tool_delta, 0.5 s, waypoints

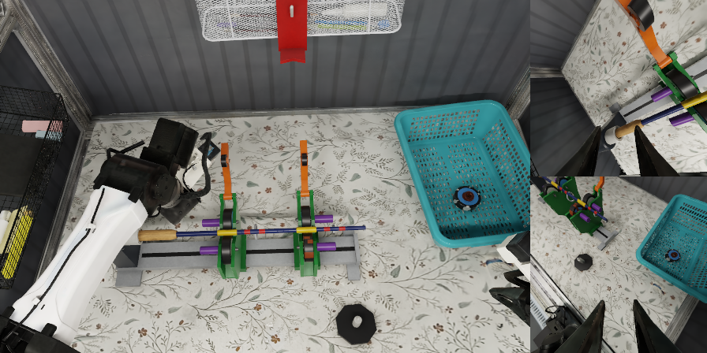R 334 695 211, -44 74 50, 75 0 66, 36. L -225 700 401, -16 89 43, 69 42 -59, 41. Camera 924, -6 85 53, 100 7 0

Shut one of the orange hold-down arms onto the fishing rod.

R501499500500499500501 L626497492500549407501
